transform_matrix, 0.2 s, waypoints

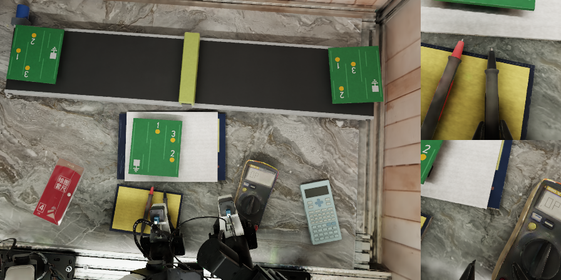R 173 -181 104, 61 16 -77, 26 -97 1, 32. L 139 -24 30, 63 7 -77, 13 -99 2, 12. Camera 252 -144 981, 11 2 -99, 7 -100 -1
right matrix: 0.745 0.262 0.613 0.173 0.206 -0.965 0.161 -0.181 0.634 0.006 -0.774 0.104; gripper: 0.032
left matrix: 0.763 0.131 0.633 0.139 0.111 -0.991 0.071 -0.024 0.637 0.016 -0.770 0.030; gripper: 0.012

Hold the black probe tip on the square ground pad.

right matrix: 0.743 0.270 0.612 0.173 0.212 -0.963 0.167 -0.181 0.634 0.006 -0.773 0.104
left matrix: 0.823 0.149 0.548 0.158 0.151 -0.988 0.041 0.007 0.547 0.049 -0.836 0.089; gripper: 0.000
